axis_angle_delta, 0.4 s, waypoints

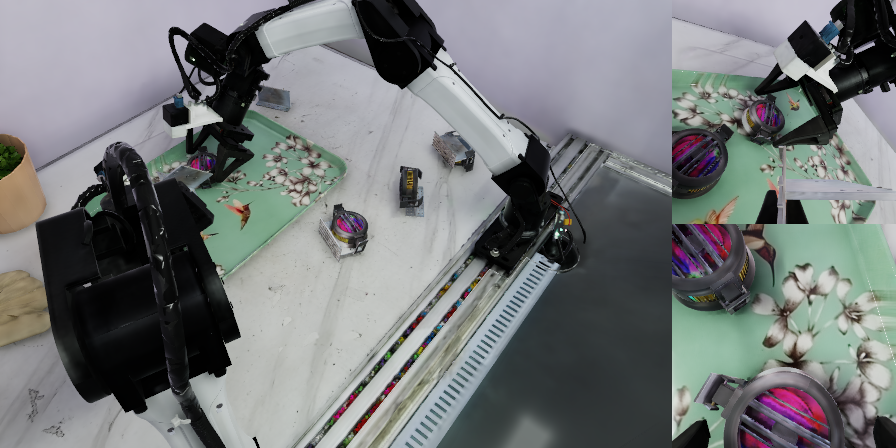R 496 -48 37, 11 60 -79, 99 -15 2, 92. L 384 74 120, 68 -68 -26, -47 -69 55, 2. Camera -127 331 648, 43 -51 -75, -76 -65 1

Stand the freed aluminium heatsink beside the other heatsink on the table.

right position: -0.1 -0.4 5.5; rotation: 0.72 -0.68 0.18 1.1; gripper: 9.2
left position: -1.2 -2.8 0.6; rotation: -0.21 0.86 0.47 16.2; gripper: 0.0
